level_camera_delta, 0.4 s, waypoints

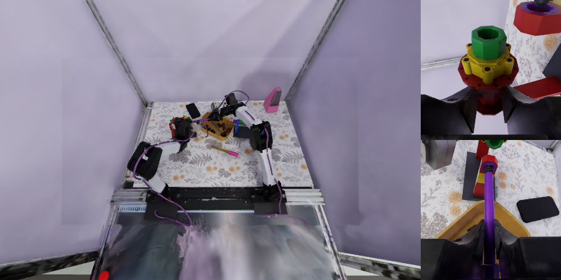R -24 824 651, -95 30 -10, -19 -27 94, 15. L -224 794 615, -17 27 95, 6 96 -26, 34. Camera 958, -2 86 51, 100 2 0

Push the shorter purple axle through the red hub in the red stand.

R500500500501500500485 L500512502500502499466
